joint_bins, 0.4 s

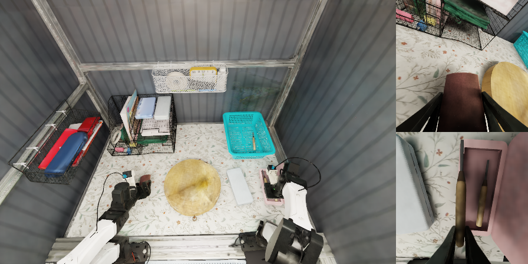R joints -33 62 38 -52 -8 -27, 183 -390 71, 25 1 -97, -7 -100 -3, 14. L joints -11 52 13 6 1 -20, 282 242 84, 81 -19 -55, -1 -95 32, 66. Camera -100 -36 899, 65 -3 -76, -8 -100 -3

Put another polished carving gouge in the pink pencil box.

120 132 125 136 128 129 0 128 128 128 128 128 128 142
